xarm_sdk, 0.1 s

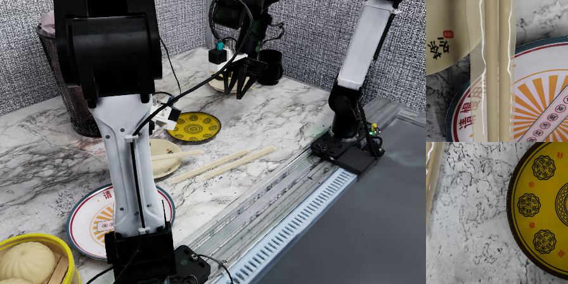R 231 -146 122, 0 42 -91, 100 -1 -1, 34. L 219 181 100, -2 13 -99, -100 9 3, 14. Camera -282 464 516, 57 -60 -57, -72 -69 0
right.set_servo_cartesian([231.3, -145.7, 121.6, -179.4, -24.7, 89.1])
right.set_gripper_position(304)
left.set_servo_cartesian([219.1, 181.3, 100.0, 178.1, 7.3, -95.3])
left.set_gripper_position(129)

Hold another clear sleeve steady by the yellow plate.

right.set_servo_cartesian([231.2, -145.8, 121.5, -179.4, -24.7, 89.1])
right.set_gripper_position(310)
left.set_servo_cartesian([215.6, 176.3, 140.5, 178.2, 24.7, -94.7])
left.set_gripper_position(75)
